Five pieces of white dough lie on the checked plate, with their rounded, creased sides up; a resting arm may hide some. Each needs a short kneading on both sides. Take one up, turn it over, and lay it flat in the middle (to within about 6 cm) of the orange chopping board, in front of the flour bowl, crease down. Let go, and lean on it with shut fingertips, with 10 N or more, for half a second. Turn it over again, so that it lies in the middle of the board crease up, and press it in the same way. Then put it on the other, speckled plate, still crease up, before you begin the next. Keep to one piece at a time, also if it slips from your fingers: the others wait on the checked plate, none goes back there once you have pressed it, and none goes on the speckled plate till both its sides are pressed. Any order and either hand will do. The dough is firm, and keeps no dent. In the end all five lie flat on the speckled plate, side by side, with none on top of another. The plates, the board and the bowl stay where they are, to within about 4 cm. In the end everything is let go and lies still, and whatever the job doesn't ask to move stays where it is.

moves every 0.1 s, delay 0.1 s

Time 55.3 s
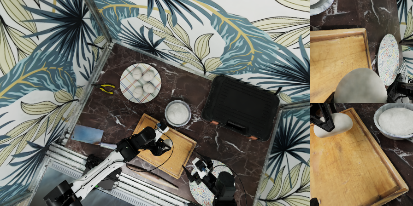C581 R546695207450566556580509560090 L518700224574565487552431450052

R510521479471511483500 L484526499518501526490
R510522479470512483500 L485525502518500526490
R510521480470512483500 L486525503518500526490
R510518480471512482500 L487528504518499526490
R510516481472512483500 L486531505518499527490
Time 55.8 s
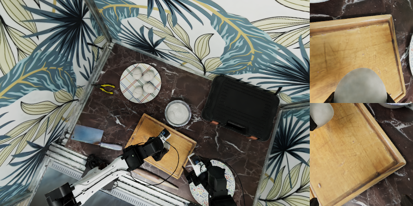C581 R548698204471587539587507549090 L516707221556583502564459435052

R509514481474511484500 L486530506516498526490
R509513481478510486500 L487523508513498522490
R508512482481508488500 L489518509511498518490
R507510483484507490500 L490516508510498515490
R506508485485506492500 L491516506508498514490
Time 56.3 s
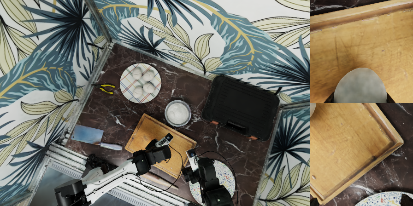C581 R549700203486596524592503539090 L514714221540591514569481430052

R505507486486505492500 L491516505508499514490
R504507487486504493500 L492516505507498514490
R503507487487504493500 L492515505507498514490
R503507487489503494500 L492512504505498512490
R503506487491502496500 L491509504503498509490
